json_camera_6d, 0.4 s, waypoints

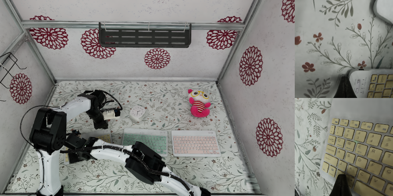R -360 294 868, -57 41 71, 77 -5 64, 0. L -237 167 982, 22 65 73, 34 65 -68, 0. Camera 881, 1 -63 -77
{"right": {"position": [-0.360, 0.294, 0.868], "rotation": [-0.301, -0.909, 0.289, 0.767, -0.050, 0.639], "gripper": 0.000}, "left": {"position": [-0.237, 0.167, 0.982], "rotation": [0.916, -0.395, 0.077, 0.337, 0.649, -0.682], "gripper": 0.000}}

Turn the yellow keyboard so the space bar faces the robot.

{"right": {"position": [-0.353, 0.303, 0.895], "rotation": [-0.303, -0.910, 0.282, 0.789, -0.073, 0.610], "gripper": 0.000}, "left": {"position": [-0.226, 0.179, 0.982], "rotation": [0.922, -0.380, 0.079, 0.315, 0.615, -0.723], "gripper": 0.000}}
